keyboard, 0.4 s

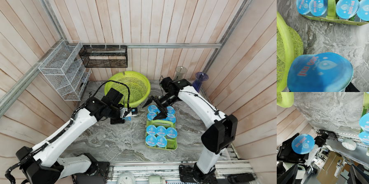R 63 560 310, -75 59 -30, 65 56 -51, 90. L -87 591 299, 34 90 26, 8 25 -96, 51. Camera 799, 0 77 64, 100 0 0

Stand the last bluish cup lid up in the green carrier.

R> a3 r2 w10 k4 e4 j1 L> d34 f15 w5 i4 q5 l5 x40
